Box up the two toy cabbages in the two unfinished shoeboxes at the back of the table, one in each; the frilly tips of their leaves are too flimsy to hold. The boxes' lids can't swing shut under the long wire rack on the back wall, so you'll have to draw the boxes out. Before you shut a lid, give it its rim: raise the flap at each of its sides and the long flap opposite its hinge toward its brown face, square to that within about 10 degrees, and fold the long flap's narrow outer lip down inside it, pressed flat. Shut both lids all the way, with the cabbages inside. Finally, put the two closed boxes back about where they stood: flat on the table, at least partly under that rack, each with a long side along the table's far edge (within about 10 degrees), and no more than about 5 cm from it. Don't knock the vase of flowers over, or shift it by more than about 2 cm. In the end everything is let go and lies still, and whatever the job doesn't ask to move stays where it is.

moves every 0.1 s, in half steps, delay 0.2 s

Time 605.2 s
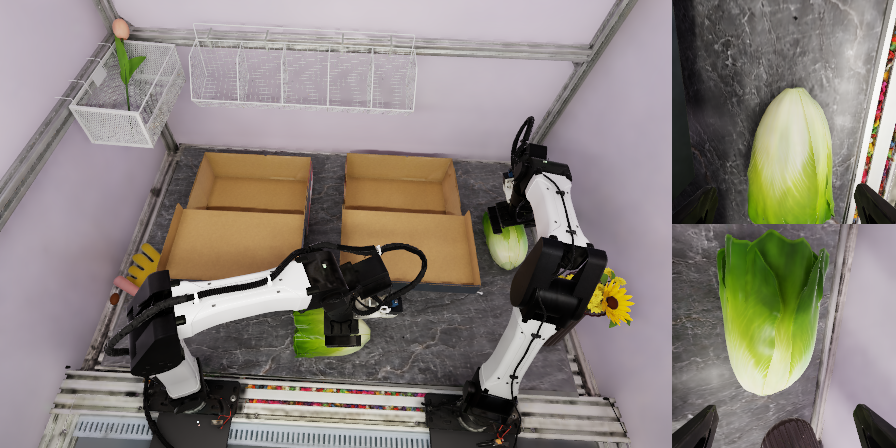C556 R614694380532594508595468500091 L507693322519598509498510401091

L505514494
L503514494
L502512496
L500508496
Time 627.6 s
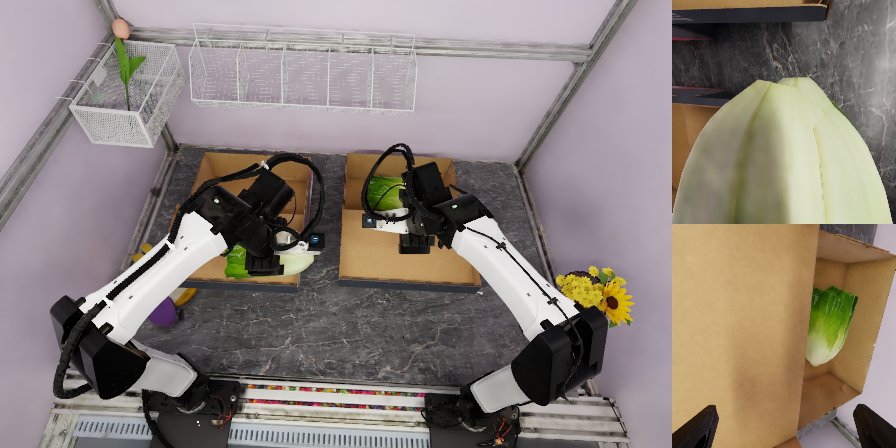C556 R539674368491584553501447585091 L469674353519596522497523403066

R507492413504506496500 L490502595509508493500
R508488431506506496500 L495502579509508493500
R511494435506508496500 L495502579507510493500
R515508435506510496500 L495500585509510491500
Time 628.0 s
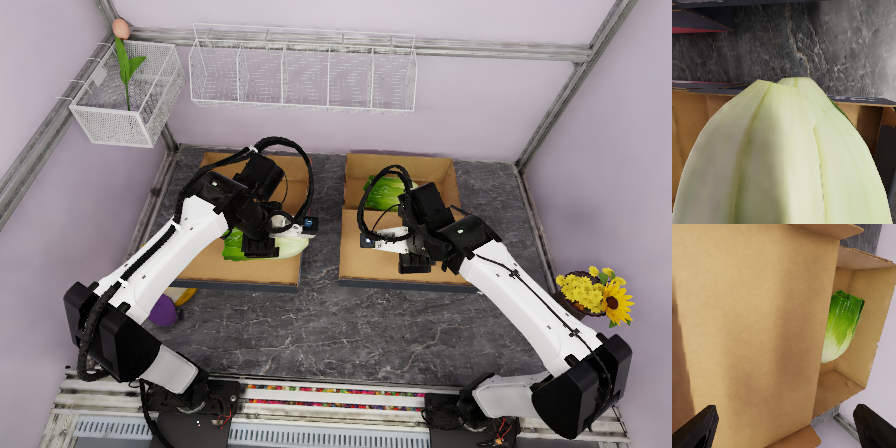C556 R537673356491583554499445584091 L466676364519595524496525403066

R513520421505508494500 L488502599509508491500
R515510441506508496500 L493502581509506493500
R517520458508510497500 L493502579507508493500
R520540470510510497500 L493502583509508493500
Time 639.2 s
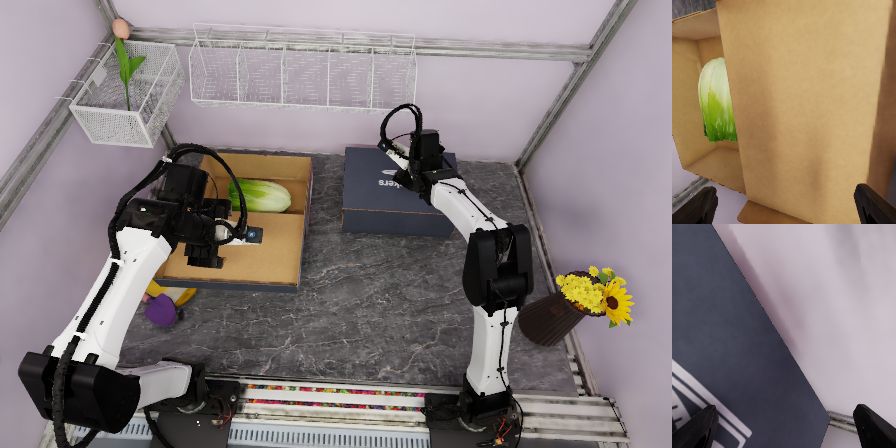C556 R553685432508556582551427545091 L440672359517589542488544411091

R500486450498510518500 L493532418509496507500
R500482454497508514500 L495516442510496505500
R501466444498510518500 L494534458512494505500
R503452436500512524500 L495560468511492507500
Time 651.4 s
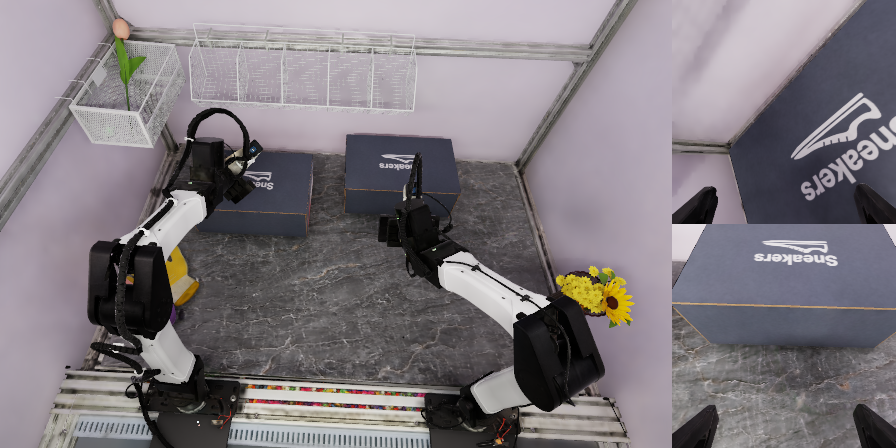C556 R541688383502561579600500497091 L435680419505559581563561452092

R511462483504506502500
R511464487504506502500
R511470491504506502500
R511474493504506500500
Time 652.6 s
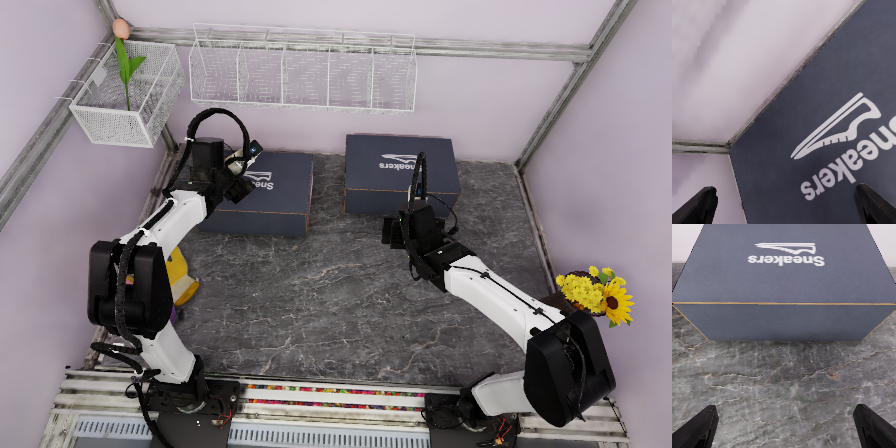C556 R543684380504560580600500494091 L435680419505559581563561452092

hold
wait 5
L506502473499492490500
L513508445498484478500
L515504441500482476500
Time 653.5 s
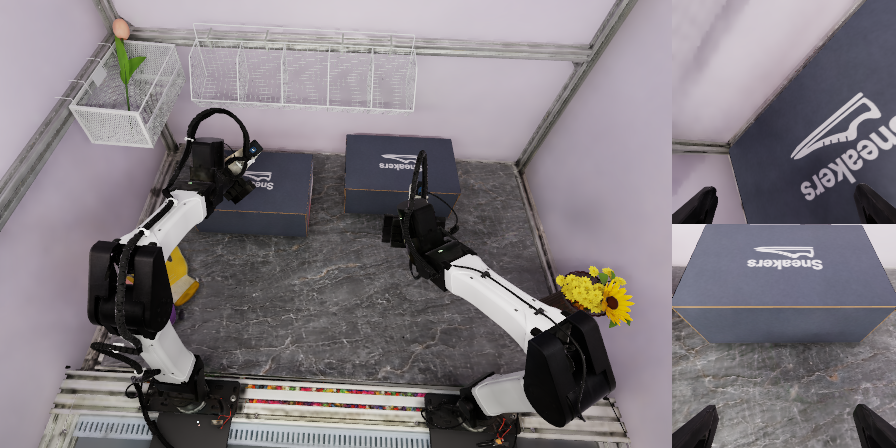C556 R543683381505560580600500494091 L435681419505559581564560452092

L521486436504478472500
L529478435507476465500
L523482444505480469500
L523490440505478467500
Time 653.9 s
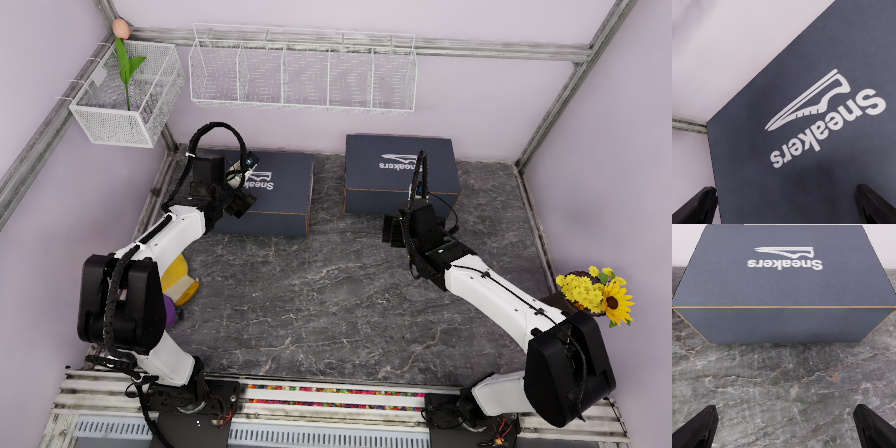C556 R543683381505560580600500494091 L437685407504561579575550457092

L521496436505474465500
L519500444504478472500
L518512450503476468500
L514528457503472464500
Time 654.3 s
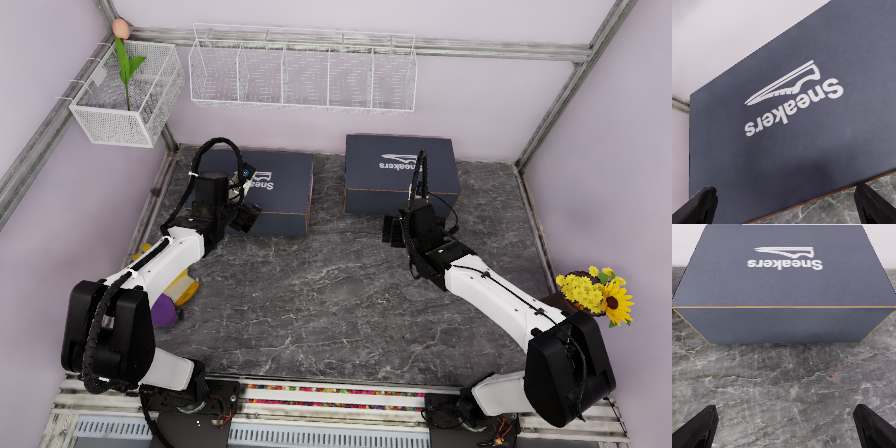C556 R543683381505560580600500494091 L440687396505561579586537465092

L511526467502478472500
L508536481504478472500
L506540498508478471500
L506554499507478469500
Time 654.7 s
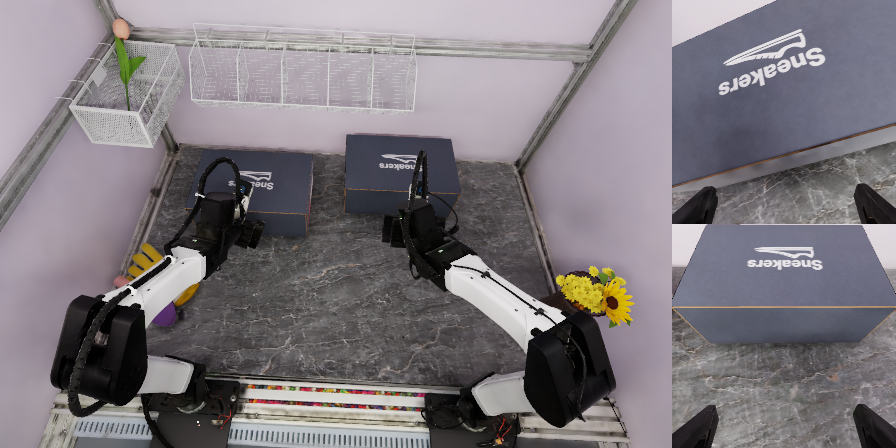C556 R543683381505560580600500494091 L441694389505562578594524475092

L506568503505478469500
L509570511507478469500
L509558513510480471500
L511532535510484477500
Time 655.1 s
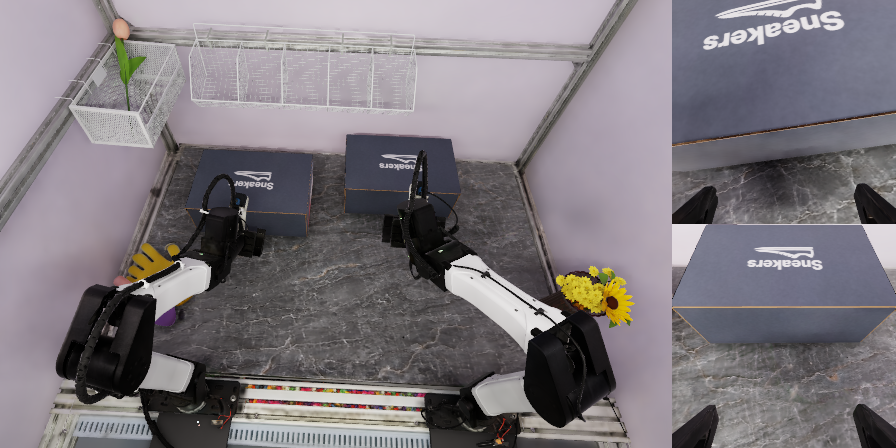C556 R543683381505560580600500494091 L440707387505563578598511486092

L511506557513488483500
L513488577513494489500
L514478589511498493500
L512474593512500497500
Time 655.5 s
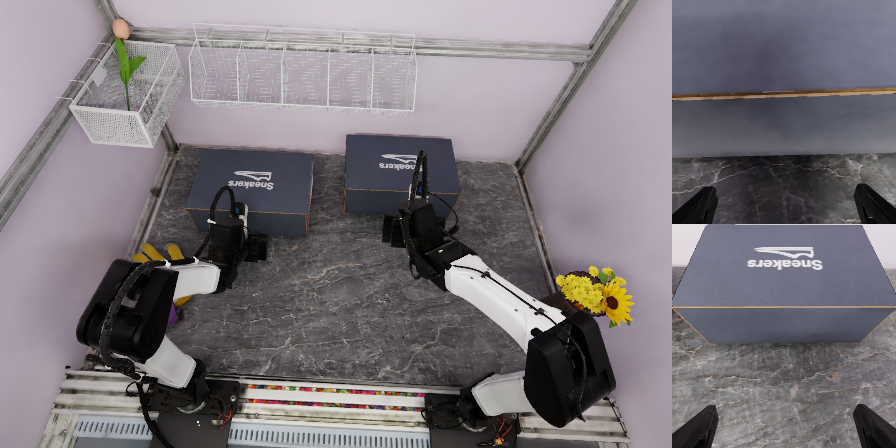C556 R543683381505560580600500494091 L441715391505563578600502492092

L508480592508500497500
L505488588
L505488588
L507490578
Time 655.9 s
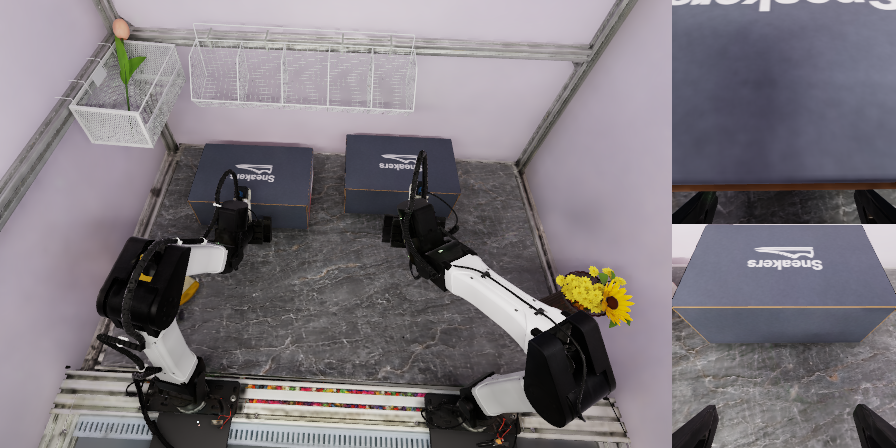C556 R543683381505560580600500494091 L443713405505559580600501494092

L506494570
L507500556
L504502548
L503502532498504504500
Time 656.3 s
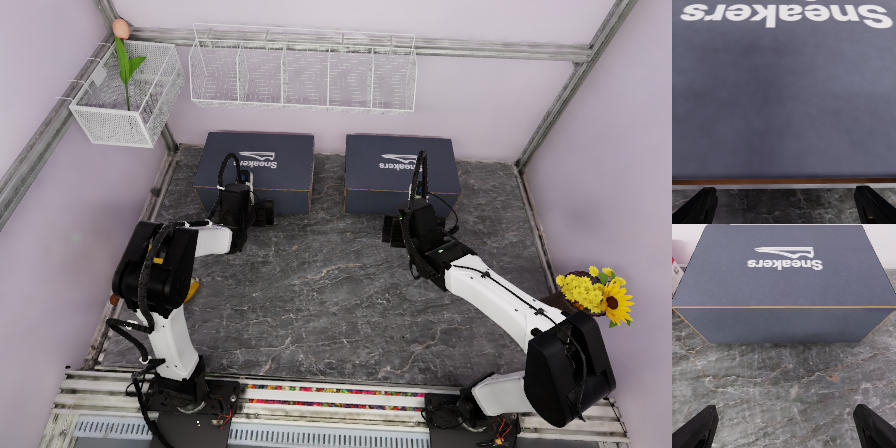C556 R543683381505560580600500494091 L443712416505558581600500494092

L502502520498504504500
L500494482498504504500
L498484452
L497482442
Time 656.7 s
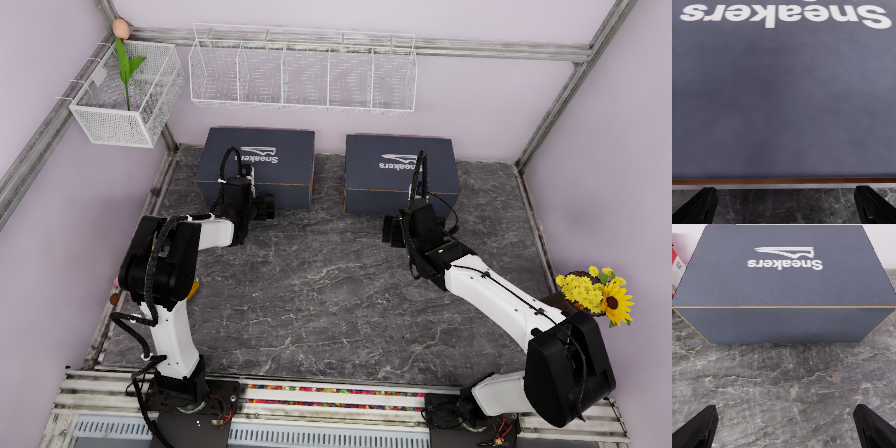C556 R543683381505560580600501494091 L443712419505558581600500494092

L500442428
L501414420
L502396405
L500390404
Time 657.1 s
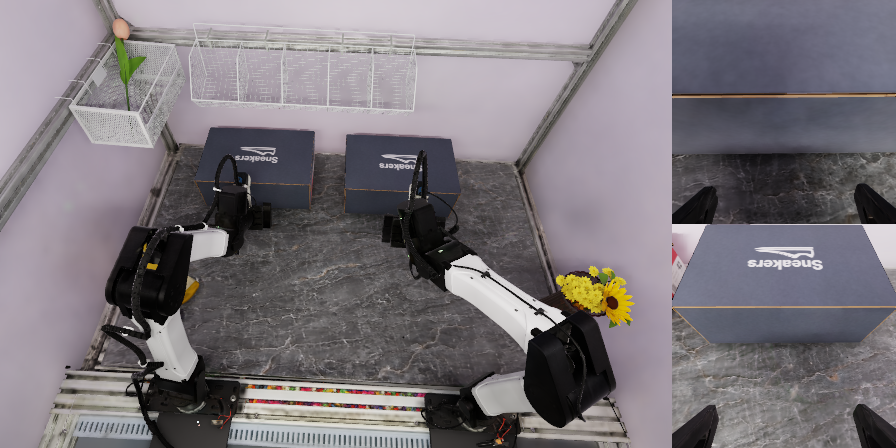C556 R543683381505560580600501494091 L441707407505559581600500494092

L502398403494502504500
L497414398488500505500
L497460422484500505500
L498496452484500505500
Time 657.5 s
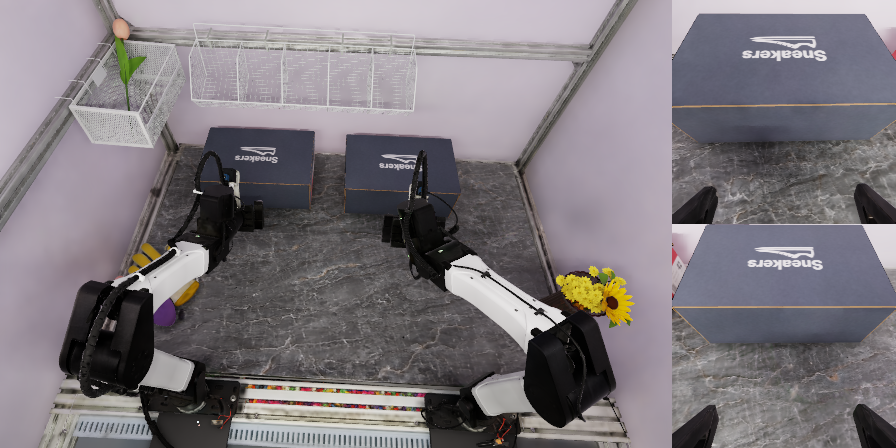C556 R543683381505560580600501494091 L441685394507553585600499492092

L498518478484498505500
L501518488488500505500
L501508494492500505500
L504504498
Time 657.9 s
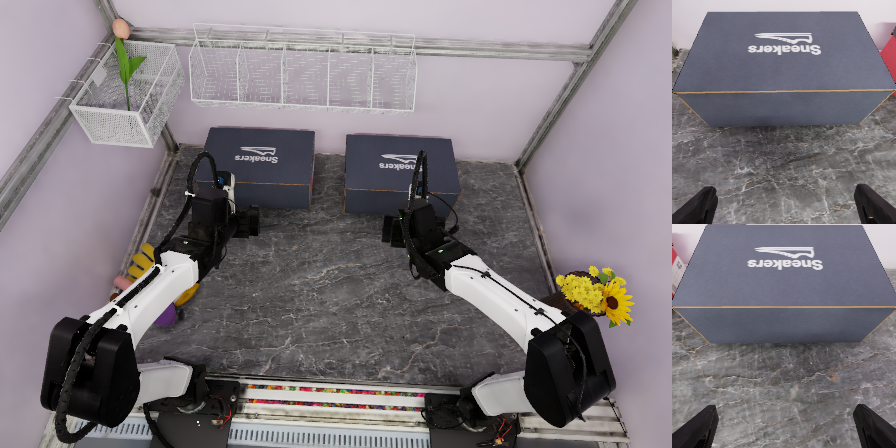C556 R543683381505560580600501494091 L441684388506557582600500493092

hold
L502494502
L502490504
L500492504
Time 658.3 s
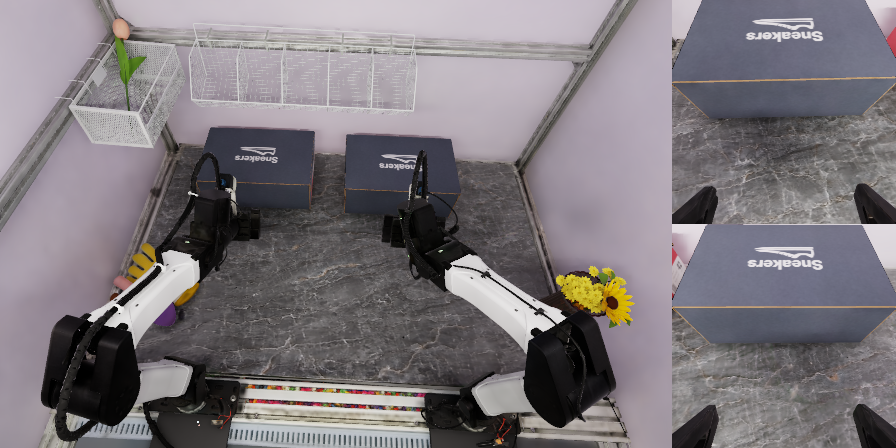C556 R543683381505560580600501494091 L441685387506560580600501492092

L500494502
hold
hold
hold
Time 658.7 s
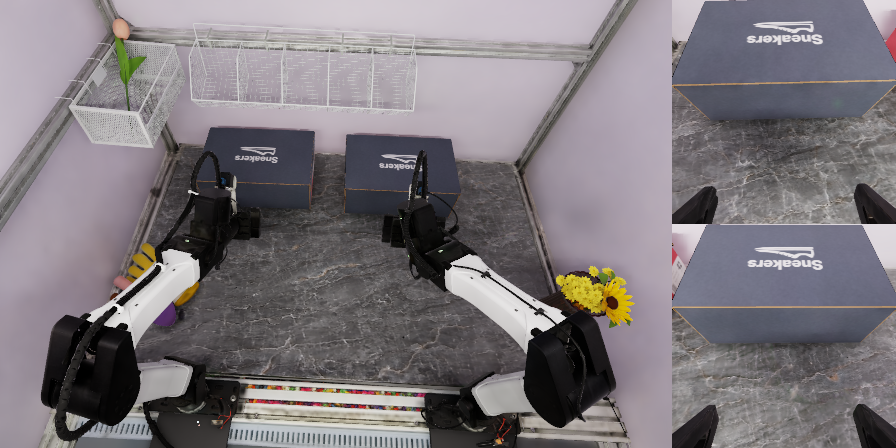C556 R543683381504560580600501494091 L441685388505559580600501493092

hold
hold
hold
hold
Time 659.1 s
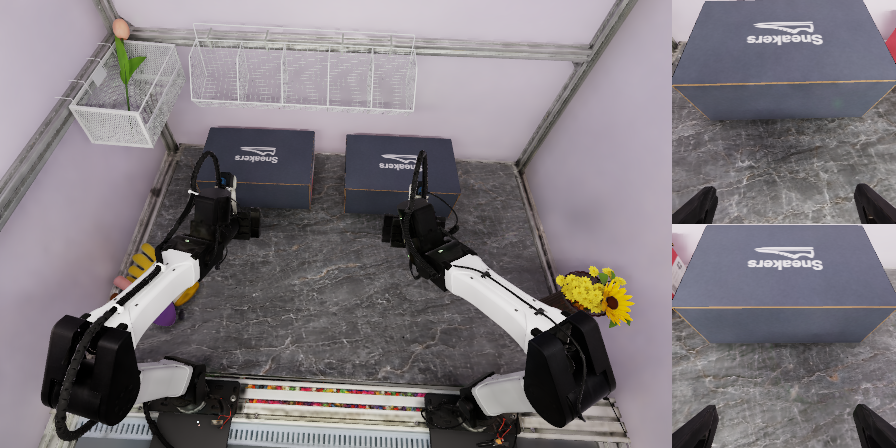C556 R543683381504560580600501494091 L441685388505559580600501493092

hold
hold
hold
hold
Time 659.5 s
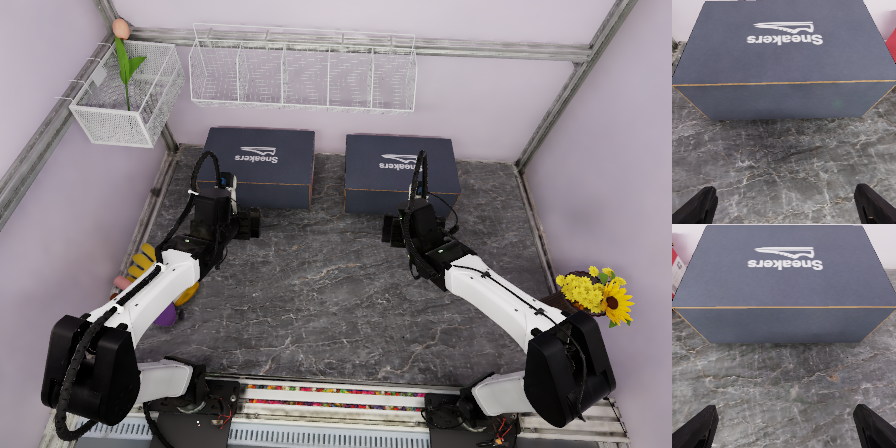C556 R543683381504560580600501494091 L441685388505559580600501493092

hold
hold
hold
hold
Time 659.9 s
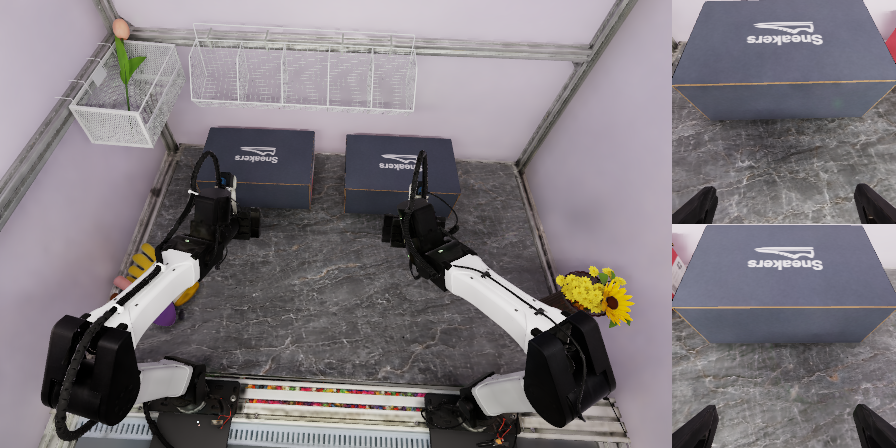C556 R543683381504560580600501494091 L441685388505559580600501493092

done
